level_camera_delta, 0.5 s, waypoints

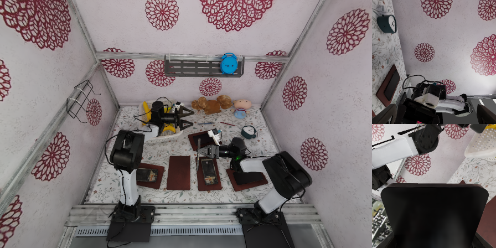R 84 684 390, -100 1 4, 3 85 53, 73. L 41 620 549, 100 0 -1, 0 -100 -4, 92. Camera 876, 2 77 64, 100 -2 0

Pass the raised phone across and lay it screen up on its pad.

R500498500432501503459 L498518514493500502501
